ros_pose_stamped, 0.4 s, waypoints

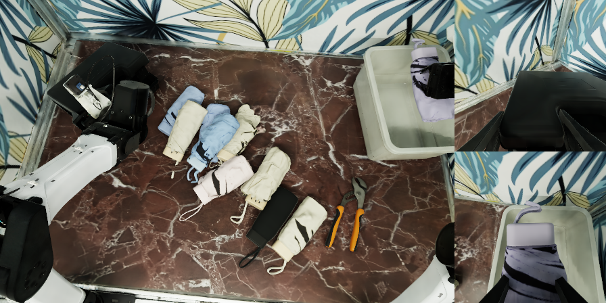R 556 -405 212, 63 19 -76, 22 -97 -7, 42. L 455 366 135, 48 81 -34, 86 -51 -1, 74. Camera 149 4 764, 32 3 -95, 9 -100 0
right_pose: {position: {x: 0.5556, y: -0.4054, z: 0.2115}, orientation: {x: -0.933, y: -0.091, z: -0.342, w: 0.070}}
right_gripper: {position: 0.0423}
left_pose: {position: {x: 0.4550, y: 0.3656, z: 0.1354}, orientation: {x: -0.714, y: -0.403, z: -0.495, w: 0.288}}
left_gripper: {position: 0.0742}

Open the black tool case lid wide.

right_pose: {position: {x: 0.5625, y: -0.4145, z: 0.2194}, orientation: {x: -0.933, y: -0.070, z: -0.347, w: 0.059}}
right_gripper: {position: 0.0000}
left_pose: {position: {x: 0.4549, y: 0.3646, z: 0.1316}, orientation: {x: -0.723, y: -0.395, z: -0.490, w: 0.285}}
left_gripper: {position: 0.0719}
